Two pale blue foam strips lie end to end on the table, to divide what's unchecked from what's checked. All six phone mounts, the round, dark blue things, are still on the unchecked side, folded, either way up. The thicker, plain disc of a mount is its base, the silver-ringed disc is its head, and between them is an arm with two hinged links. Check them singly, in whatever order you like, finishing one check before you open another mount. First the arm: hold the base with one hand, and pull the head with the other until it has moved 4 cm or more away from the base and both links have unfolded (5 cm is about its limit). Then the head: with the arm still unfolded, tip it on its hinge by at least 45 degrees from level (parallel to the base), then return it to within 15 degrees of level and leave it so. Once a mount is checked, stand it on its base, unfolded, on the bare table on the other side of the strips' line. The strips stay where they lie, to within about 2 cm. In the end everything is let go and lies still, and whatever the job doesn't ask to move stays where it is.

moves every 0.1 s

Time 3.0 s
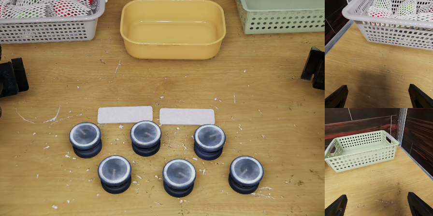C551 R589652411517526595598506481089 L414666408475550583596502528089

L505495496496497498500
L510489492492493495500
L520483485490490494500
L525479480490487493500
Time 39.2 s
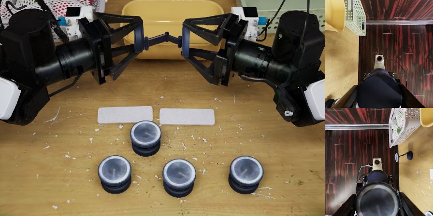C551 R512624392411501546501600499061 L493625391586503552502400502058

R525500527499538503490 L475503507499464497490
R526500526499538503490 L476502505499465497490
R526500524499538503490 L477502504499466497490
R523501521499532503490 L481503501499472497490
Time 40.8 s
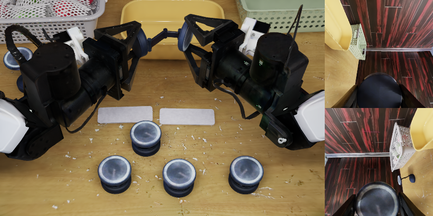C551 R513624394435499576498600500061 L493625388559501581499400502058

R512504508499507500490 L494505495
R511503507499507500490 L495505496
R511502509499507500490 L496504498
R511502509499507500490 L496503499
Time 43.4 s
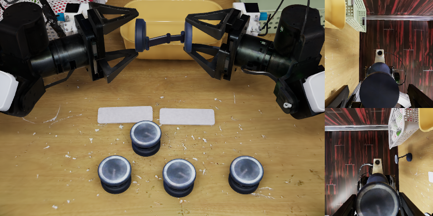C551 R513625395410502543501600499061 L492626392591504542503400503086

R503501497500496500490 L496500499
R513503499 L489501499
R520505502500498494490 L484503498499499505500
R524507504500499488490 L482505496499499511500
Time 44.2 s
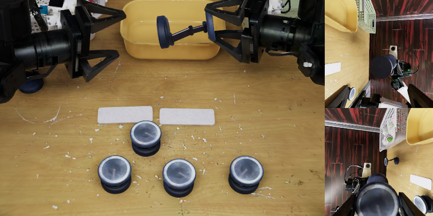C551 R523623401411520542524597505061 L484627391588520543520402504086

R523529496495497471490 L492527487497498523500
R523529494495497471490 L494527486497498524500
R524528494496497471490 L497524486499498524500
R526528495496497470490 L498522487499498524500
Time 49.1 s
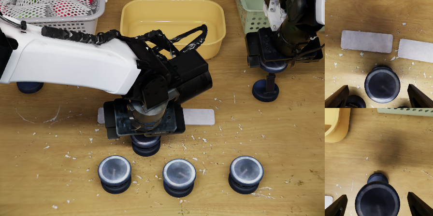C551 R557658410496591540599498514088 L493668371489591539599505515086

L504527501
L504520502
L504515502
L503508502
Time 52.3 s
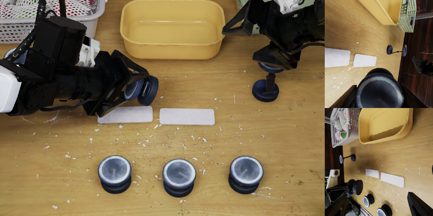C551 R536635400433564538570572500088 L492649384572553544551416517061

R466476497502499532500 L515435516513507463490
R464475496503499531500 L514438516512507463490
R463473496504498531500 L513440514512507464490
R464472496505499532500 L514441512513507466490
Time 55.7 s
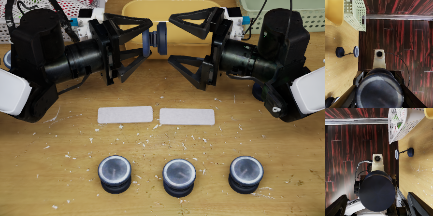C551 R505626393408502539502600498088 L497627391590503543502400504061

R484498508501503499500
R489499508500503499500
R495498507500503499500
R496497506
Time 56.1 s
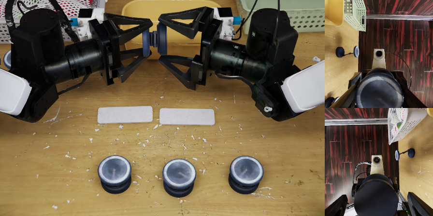C551 R502627393408503540502600498088 L497627391590503543502400504061

R497497505
R497497504
R498497504501501499460
R498497504501501499460
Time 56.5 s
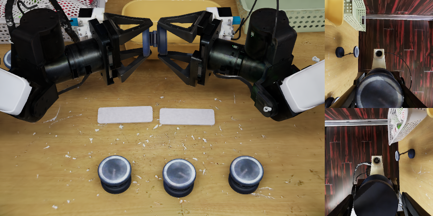C551 R501627394409503541502600498064 L497627391590503543502400504061

R498497504501501499460
R498498503501501499460
R498498503501500499460
R499498502501500500460
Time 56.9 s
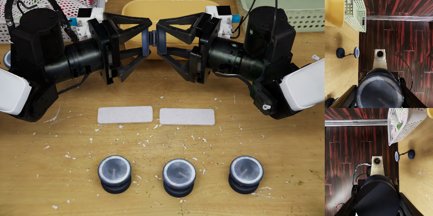C551 R501626394409504541503600498057 L497628392590503544502400504061

R501498501 L498500497500502500490
R503499499501499500490 L496500494500504500490
R507498499 L487500493500505500490
R512499498 L480501493500505500490
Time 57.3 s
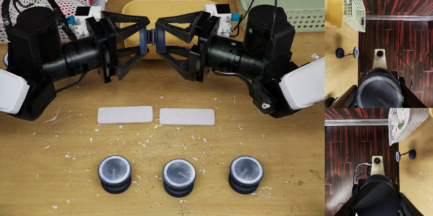C551 R501625394409503541502600499057 L495626392590502543501400503061

R515501498 L474503493499504501490
R518504497 L472505494
R518505496 L474509496498500501490
R517506495 L475513500497497502490
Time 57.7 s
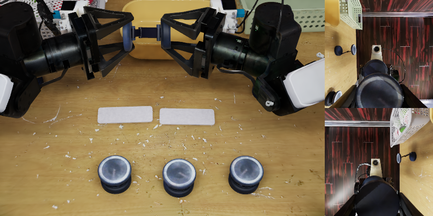C551 R503624395409502541502600501057 L489624390592500539500400501061

R516507495497499499490 L480515502496496502490
R515506496 L483513503497496502490
R517514500495506495490 L484522508495491506490
R519523504492511490490 L482531512492486510490
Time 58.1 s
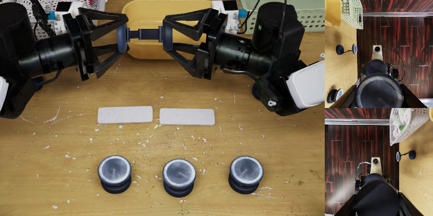C551 R504625394409503540504600500057 L487624390592501539501400502061

R521525504492517485490 L480533515492480515490
R521524503493521482490 L479534516493475519490
R522520501494523480490 L479532516495473521490
R522518501495524479490 L478531516496472522490
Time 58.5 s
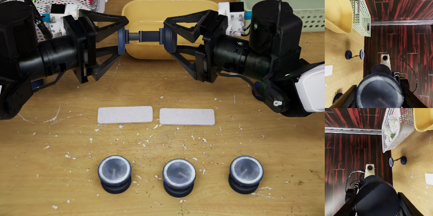C551 R505625393416515553516599498057 L487626390586511550511401504061

R521516501496524480490 L477531518496472523490
R520513502497524480490 L476529519497471523490
R517509502498520483490 L478524518498475521490
R514506501498516486490 L480521516499478518490
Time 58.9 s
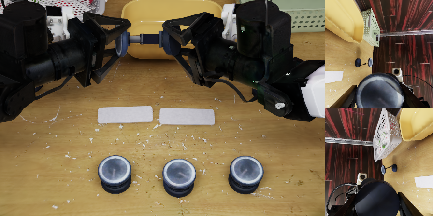C551 R506624391429526566529595494057 L487627391575522563523403507061

R512505501499512489490 L481519514499482516490
R511505501499509492490 L482519513499485513490
R510503500499506495490 L484517511500488511490
R508501499499504497490 L485515510500490510490
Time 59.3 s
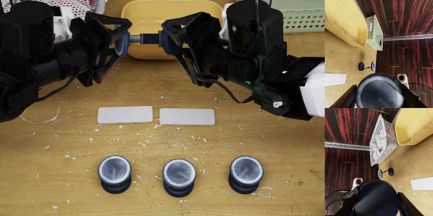C551 R506624391435529570534594493057 L487628391570526567527404509061

R506498498500502498490 L487513509501491509490
R504496497 L488511508501492509490
R503496497 L489511508501492508490
R503497497 L489511508501493508490
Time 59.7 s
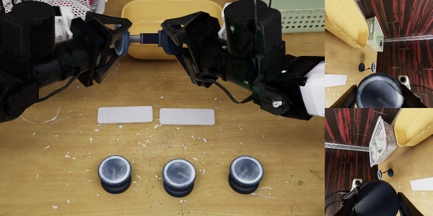C551 R506624391436530571535593493057 L486628391569526568528404509061

R504497497 L489512508501493508490
R504498497 L489511508500494508490
R504498497 L489511508500494508490
R504498497 L489512507500494507490
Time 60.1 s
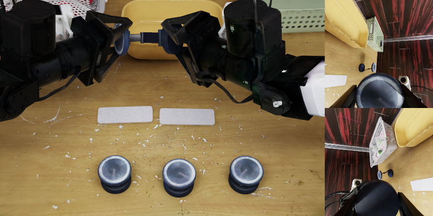C551 R506623391437530571536593493058 L487627392569526568528404508061

R503499497 L489513507500494507490
R502500498 L488513507500494507490
R502500498 L488513507500493506490
R503499499 L488513507499493506490
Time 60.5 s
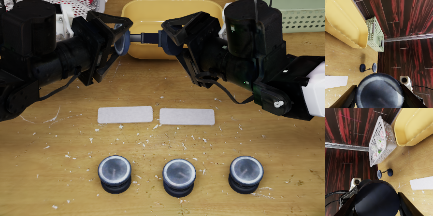C551 R506623390436530571536593492057 L487627392568526568530405507061

R503499499 L489513507499494505490
R503499500 L489513507498494504490
R502499500 L489512507498493504490
R497493498502494505490 L495507504499499500490
R492488495503488510490 L500501501500504495490
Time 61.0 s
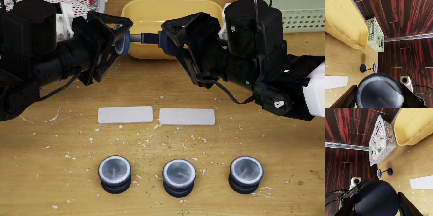C551 R506623390435530570536593493057 L487627392569526568531405506061

R490485494504483514490 L502498499501509491490
R491486494504479518490 L505497497501514487490
R493489495503478520490 L506498495500517484490
R494492496502477521490 L506498493499518483490
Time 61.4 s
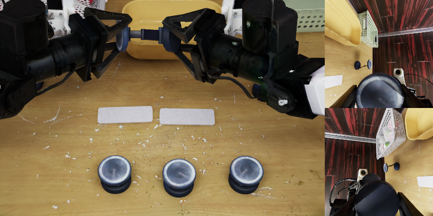C551 R505622391423521560526597499057 L487626392577518561523403501061

R494491496502478522490 L506495490499519482490
R495488496503478522490 L506490488499520480490
R497489498502481521490 L505488488499519481490
R500491500501484519490 L505487487499518481490
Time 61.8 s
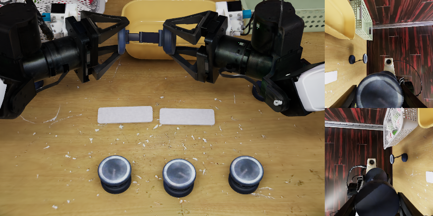C551 R504625393411510544512599501057 L487628393586510551511401500061

R503497503499490514490 L504492489497514485490
R504504505497495509490 L503498491496510489490
R504502503498499506490 L503497491496508492490
R504500502498500505490 L503496491497506494490
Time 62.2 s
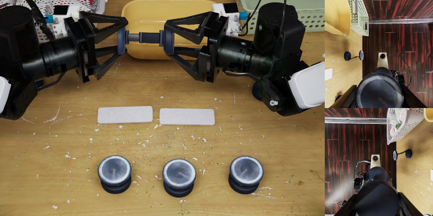C551 R504626394408505538506600500057 L487628393589505546505400501061

R504499502499501504532 L503496491497505494490
R504499502499501504532 L503496491497505495490
R504500502499501504528 L503497491497505495490
R504502501499501503500 L504499490496506496490
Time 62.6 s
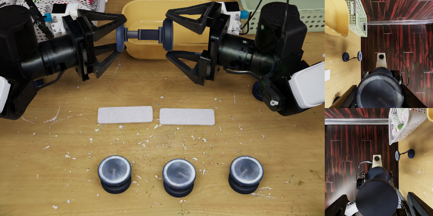C551 R505625394408503539503600499088 L486627394588503547503400501061

R503504500 L504500490496506496490
R501504499 L504502491497505497490
L503502494497504499490
R507501499 L496503498
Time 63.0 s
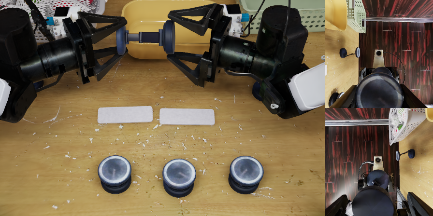C551 R506626394408502540501600498088 L487627391590502543500400503061

R515502498 L489502502
R520504495502498494500 L483505506499499506490
R519502489505495490500 L481507507498497511490
R515502482508491485500 L483509507496497519490
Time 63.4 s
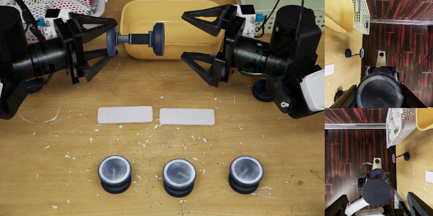C551 R512626395409505541506600500088 L482629393589507544505400507061

R512509477508489481500 L483505508497497523490
R508518475507488479500 L483506510497496527490
R505521474506488478500 L482516509494495529490
R503519474507488478500 L480525507491494531490
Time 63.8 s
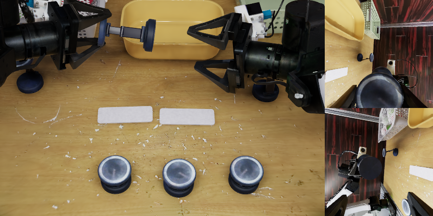C551 R515630389408519535523597509088 L478628397584526547525404508061

R502517474508488478500 L478527506490494532490
R501515473508488478500 L476525505491494533490
R501516473508488478500 L476523505492494533490
R499517473507489478500 L476525504492494533490
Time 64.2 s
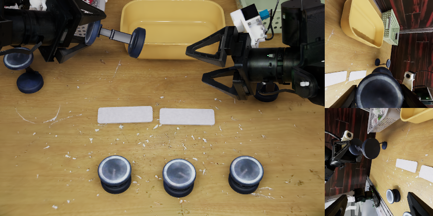C551 R516634383411534529541589520088 L472631401571550550549414516061

R499517472508489477500 L476528503490495533490
R499517473508490477500 L477527502490495533490
R499515474509490478500 L477524502491496533490
R499514475509490478500 L477522501492496533490
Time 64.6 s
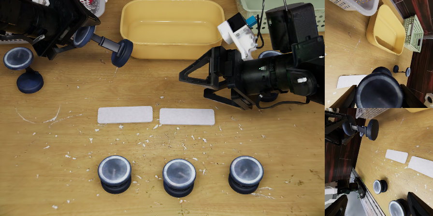C551 R514639375417550524555577531088 L467638404551571549569432526061

R500514476509491478500 L476522501492496533490
R500512477509491478500 L476521500491495533490
R500512478509491478500 L476521500491495533490
R500511479509491478500 L475520499491495533490
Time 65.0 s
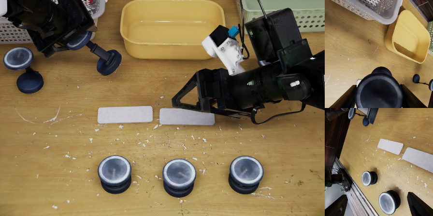C551 R512644368426564521566562542088 L463643407528584546582454533061

R501511479509492478500 L474520499492495533490
R501511480510492478500 L474519498492495534490
R502511481510492478500 L474519498491495534490
R501510482510493478500 L475518497492496532490
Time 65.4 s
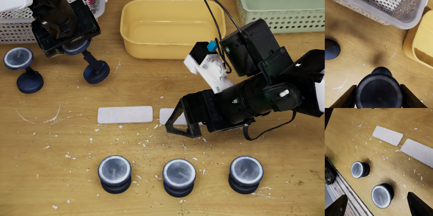C551 R510649361438576521572544554088 L460650410503591541590479539061

R501511483509493478500 L475517496492496530490
R502513484509493477500 L476516494494497523490
R503514485509494477500 L478515495495498517490
R505508490507496483500 L482509494497499512490
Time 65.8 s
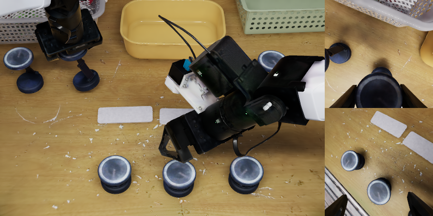C551 R508654355452584523574525563088 L457655411488592538591494542061

R505506492506496485500 L484510494497499510490
R505505493506496486500 L486514492496500509490
R502505491506495486500 L487516492496500509490
R503503492504496488500 L487514492496500508490
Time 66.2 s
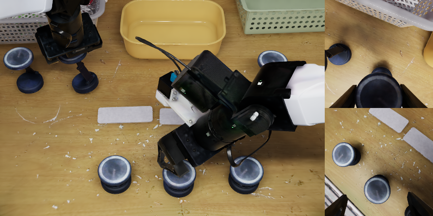C551 R507657353461588526573513567088 L456658411487591539591495542061

R504502495504497490500 L487511492496500508490
R504502496504497491500 L488508493496500508490
R503503494503497490500 L487508493496500508490
R503504493503496490500 L487509492496500508490
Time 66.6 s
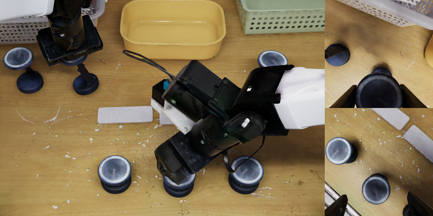C551 R507660351466590528573505569088 L457659411487591539591494542061

R502503494503496490500 L487509491496500508490
R503501495503497493500 L487508491495500508490
R504498497502498494500 L486507490495500508490
R504496498501499496500 L486507490495500508490
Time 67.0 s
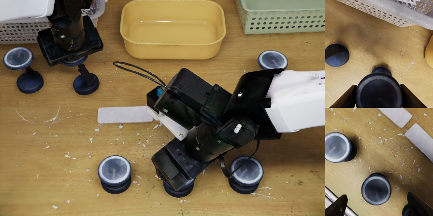C551 R507661351470591530572501570088 L457660412488591540590494542061

R504496498501499496500 L486507490495500508490
R503496497500499497500 L486507490495500508490
R503496497500498497500 L487506490495500508490
R503497497500499497500 L489505491495500507490
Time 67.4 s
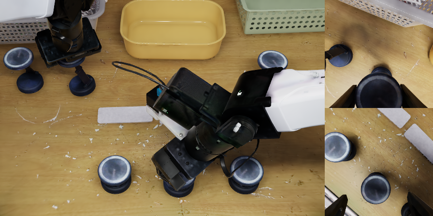C551 R507660351471591530571499570088 L455661411484591538590498543061

R503498498 L492504492496501505490
R502499498 L496503494497501503490
L497502496
L498501497
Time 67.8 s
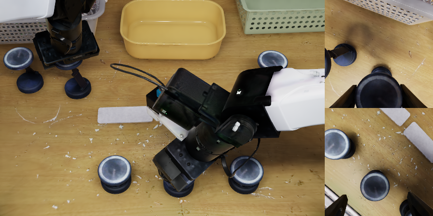C551 R508660350473591530571498570088 L454661410482591537591501542061

L499501498
hold
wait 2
R497508500 L499501499499500500528
R496516500 L499501499499500500528
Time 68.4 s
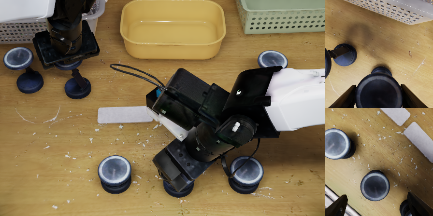C551 R507660350473591530571498571088 L453661409481591536591503542074

R496525500 L500501499499500500526
R498532499 L503499503
R500533499 L505498504503500498500
R498531500 L505497504503500498500
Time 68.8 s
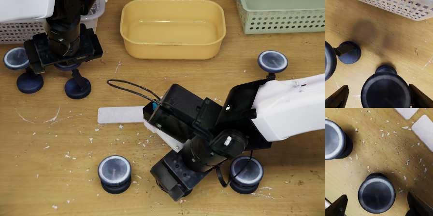C551 R507669350474592530570497571088 L452662408479592534591505542086

R498523501 L505497504503500498500
R499517501 L505497504502500498500
R499511501 L504497503
R501509500 L504498502
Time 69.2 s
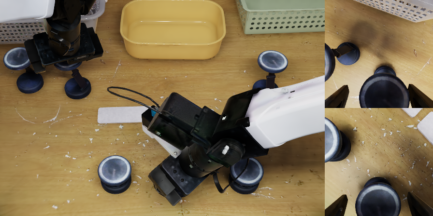C551 R505672350472591530570498571088 L452662409480592535591504542086

R503509499 L503498502
R505509498 L502498502
R505509498499501499460 L502498501
R505509498499501499460 L502498501
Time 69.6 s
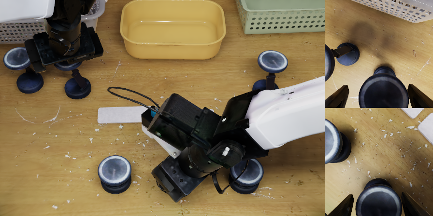C551 R505673350472591531570498571065 L452662409480591535591504542086

R505507498499501499460 L502498501
R504506498498500499460 L501498501
R504506498498501499460 L501498501
R504506498498500499460 L501498501
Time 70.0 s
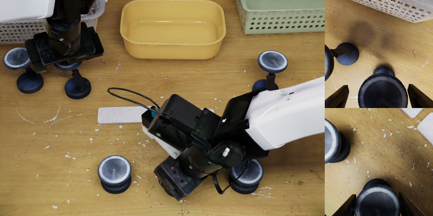C551 R505673350472591531570497571061 L453662409481592535591503542086

R504499499496502504490 L501491501
R503492499494504509490 L501484500
R502483502491506516490 L501479498
R500474505490508520490 L501477494
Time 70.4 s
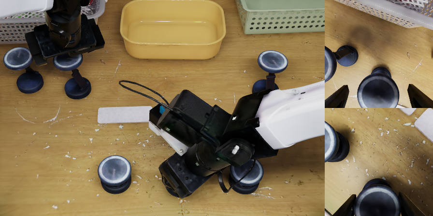C551 R507671351467590528573506568061 L454658411481591536591502542086

R495466511490509524490 L502476491500501495500
R490462513490508526490 L504474489501502490500
R489463515490507527490 L506472488503504483500
R489464515490506527490 L508472488505505478500
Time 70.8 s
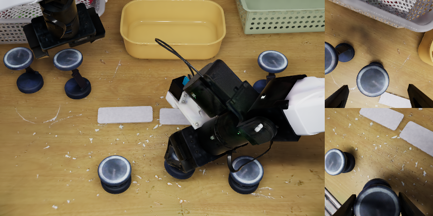C551 R508663357452584526578527557061 L456650409492592539591491541086

R488464515490506528490 L508477488505506476500
R487462516491506529490 L511480489505507475500
R486460518491505530490 L517481490505509474500
R486459519492505530490 L519481490506509473500
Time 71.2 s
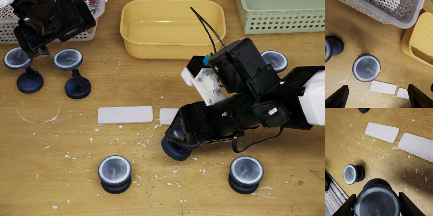C551 R508656364437574523575550543061 L458644406515589542587467538086

R485457520493505530490 L521480490507509472500
R485456521494505531490 L522479490508509472500
R486456522494505531490 L523478491509509472500
R487457523494505531490 L524478491509508471500
